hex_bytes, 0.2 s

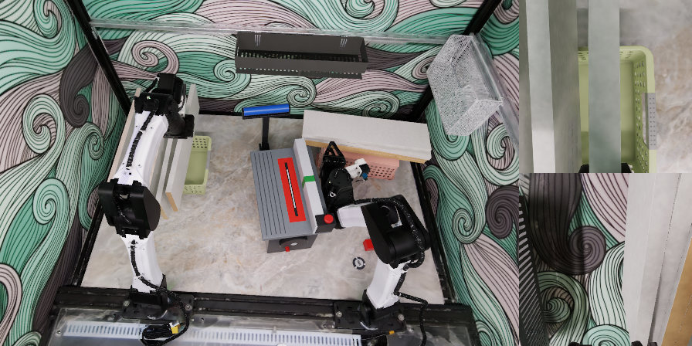R 250 822 590, 10 1 99, 0 100 -1, 29. L -222 773 604, 1 92 40, 100 0 -4, 15. Camera 1000, 2 86 51, 100 -2 0

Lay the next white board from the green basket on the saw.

800800800800800800ADF7FF7FC803800800800FFF
